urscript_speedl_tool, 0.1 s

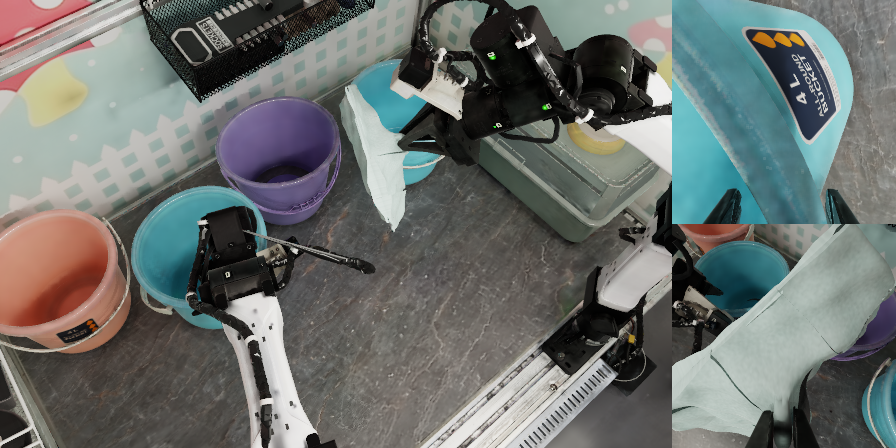R 98 570 478, -76 64 15, 20 0 98, 9. L -170 797 366, -32 87 38, 53 50 -68, 42. Camera 962, 0 86 52, 100 0 0

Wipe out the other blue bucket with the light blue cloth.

speedl(in_tool([0.000, 0.000, 0.000, 0.00, 0.00, 0.00]), a=5) # right
rq_move(255) # right
speedl(in_tool([0.001, -0.003, -0.002, 0.00, 0.00, 0.00]), a=5) # left
rq_move(139) # left
